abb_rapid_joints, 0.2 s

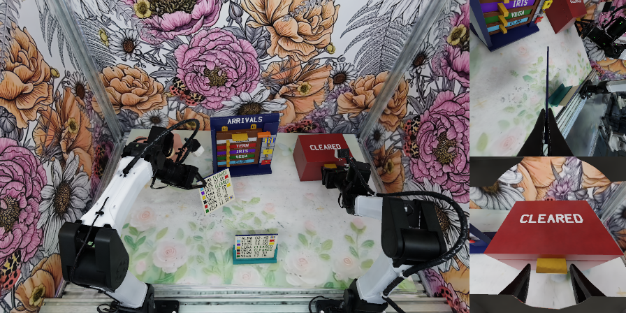R joints -7 100 44 30 -10 -5, 464 -330 108, 90 6 -43, 8 -100 1, 60. L joints -9 90 82 -64 42 10, 311 143 227, 14 -69 -71, -50 -67 55, 3. Camera -140 58 887, 65 -2 -76, -1 -100 2
T_ROB_R: MoveAbsJ [-6.7,99.7,43.6,29.8,-9.7,-5.3], vmax, fine, tool0;
T_ROB_R: g_MoveTo 60.3;
T_ROB_L: MoveAbsJ [-8.6,89.6,82.2,-63.6,41.5,10.4], vmax, fine, tool0;
T_ROB_L: g_MoveTo 2.7;

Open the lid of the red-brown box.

T_ROB_R: MoveAbsJ [-6.4,101.5,44.8,30.9,-8.9,-4.8], vmax, fine, tool0;
T_ROB_R: g_MoveTo 60.0;
T_ROB_L: g_MoveTo 0.0;
